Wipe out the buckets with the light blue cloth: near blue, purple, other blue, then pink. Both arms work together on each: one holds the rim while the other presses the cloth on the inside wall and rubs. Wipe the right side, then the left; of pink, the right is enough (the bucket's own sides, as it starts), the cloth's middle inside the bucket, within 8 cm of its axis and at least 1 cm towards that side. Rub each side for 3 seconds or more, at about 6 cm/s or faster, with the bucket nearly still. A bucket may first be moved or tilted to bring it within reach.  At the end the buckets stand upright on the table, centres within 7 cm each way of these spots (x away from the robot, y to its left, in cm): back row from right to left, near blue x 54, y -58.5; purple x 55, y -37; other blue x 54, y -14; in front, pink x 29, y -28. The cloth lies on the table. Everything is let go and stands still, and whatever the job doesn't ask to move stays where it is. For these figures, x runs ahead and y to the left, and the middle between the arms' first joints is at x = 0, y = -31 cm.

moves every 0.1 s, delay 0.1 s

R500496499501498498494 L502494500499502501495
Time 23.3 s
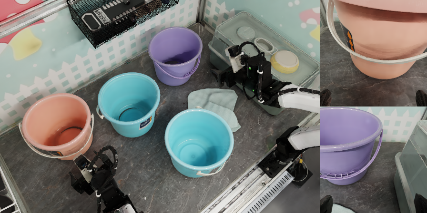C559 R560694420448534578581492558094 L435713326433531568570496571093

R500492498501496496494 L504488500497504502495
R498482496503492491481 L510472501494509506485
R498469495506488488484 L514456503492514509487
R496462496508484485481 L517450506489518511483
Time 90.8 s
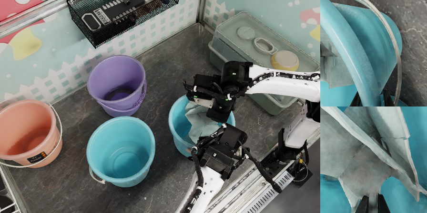C559 R550696361504599511543488589009 L537696333498583555502555417017

R487502501502486508493
R479508502501482510493
R480504502501486510493
R477501501500486511493
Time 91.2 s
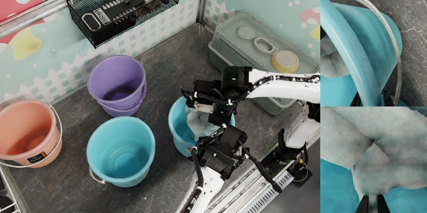C559 R550699359503599511531488594009 L537696333497583555503555417017

R476500500499487512493
R477502499499487511493
R480500500499490510493
R481498501500491510493
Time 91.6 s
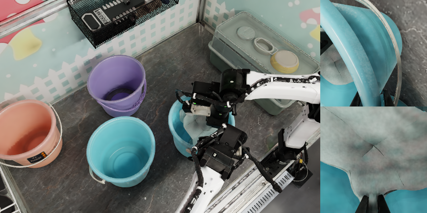C559 R547701359498600510520491598009 L537696333497583555503555417017

R481498501500492510493
R481500501500492510493
R480499501499492510493
R480499501499492510493
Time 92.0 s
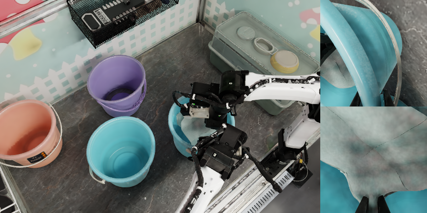C559 R545703358496600508513492599009 L537696333497583555503555417017

R482498502499494509493
R484498502500496508493
R486497502500498507493
R487496502500499507493
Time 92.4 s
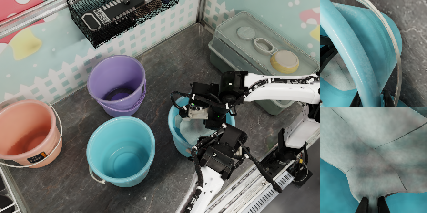C559 R544704358493600507506494600009 L537696333497583555503555417017

R487496502500499507493
R487496502500500507493
R487495503500500507493
R488495503500500506493
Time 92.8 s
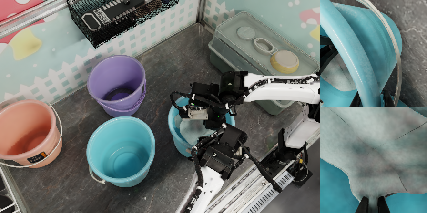C559 R543704358493600506506494600009 L537696333497583555503555417017

R489495503501500506493
R490495502501500505493
R491496501501500505493
R494496501501500504493
